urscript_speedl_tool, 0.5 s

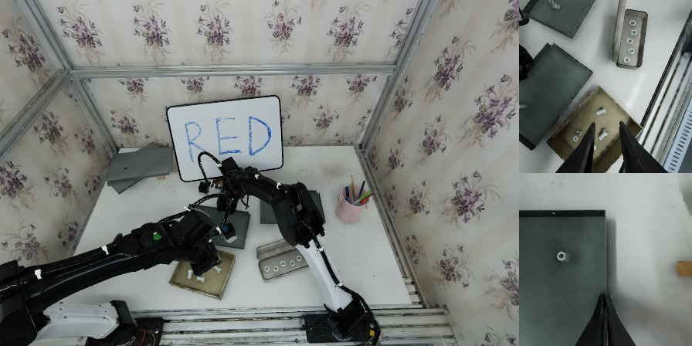R -148 841 546, -51 86 6, 15 2 99, 2. L -123 740 311, 42 88 22, 48 -1 -88, 28. Camera 863, 0 76 65, 100 0 0

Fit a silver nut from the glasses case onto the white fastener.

speedl(in_tool([0.003, -0.011, -0.030, 0.04, -0.05, 0.03]), a=5) # right
rq_move(177) # right
speedl(in_tool([0.001, 0.000, 0.000, 0.00, 0.00, 0.00]), a=5) # left
rq_move(181) # left
